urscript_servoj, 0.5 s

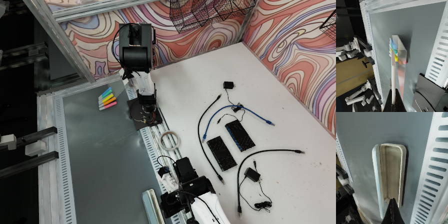R joints 88 76 36 -53 -38 -3, -97 -126 54, -62 -1 -78, 78 -1 -62, 0. L joints 67 79 44 -86 -46 -37, -69 446 121, -80 -6 -59, 59 -2 -80, 1. Camera -62 -102 710, 18 44 -88, 92 -38 0
servoj([1.5285, 1.3278, 0.6299, -0.9211, -0.6641, -0.0490]) # right
rq_move(255) # right
servoj([1.1734, 1.3738, 0.7684, -1.5089, -0.7987, -0.6391]) # left
rq_move(251) # left

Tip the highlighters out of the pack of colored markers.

servoj([1.0724, 1.4270, 0.8592, -1.6069, -0.7468, -0.7795]) # left
rq_move(255) # left
